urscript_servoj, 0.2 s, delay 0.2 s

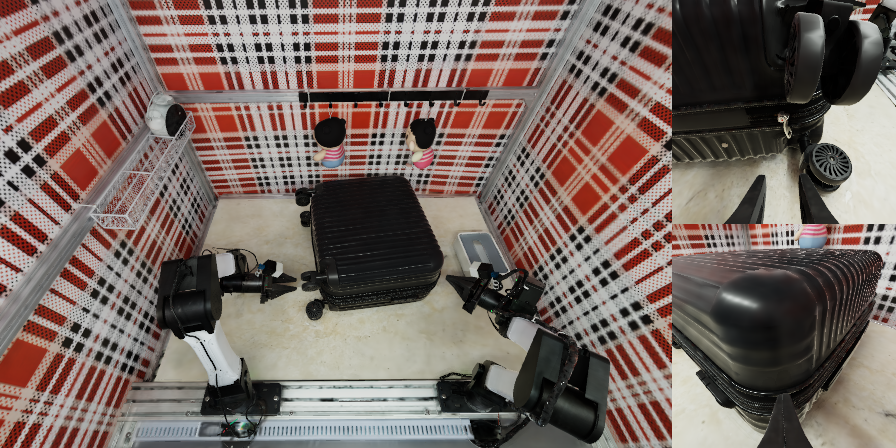R joints -29 69 16 17 -74 -35, 273 -271 147, 67 73 -16, 73 -68 -2, 0. L joints 10 105 52 -52 74 109, 282 190 108, 9 -96 -27, -100 -8 -5, 23. Camera -121 55 878, 64 0 -77, -1 -100 -1
servoj([-0.5037, 1.2059, 0.2726, 0.2881, -1.2927, -0.6136]) # right
rq_move(255) # right
servoj([0.1747, 1.8405, 0.9133, -0.8989, 1.2885, 1.8982]) # left
rq_move(190) # left

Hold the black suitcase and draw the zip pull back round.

servoj([-0.5100, 1.2021, 0.2719, 0.2012, -1.2761, -0.6314]) # right
servoj([0.1717, 1.8741, 0.9380, -0.9420, 1.3472, 1.8980]) # left
rq_move(187) # left
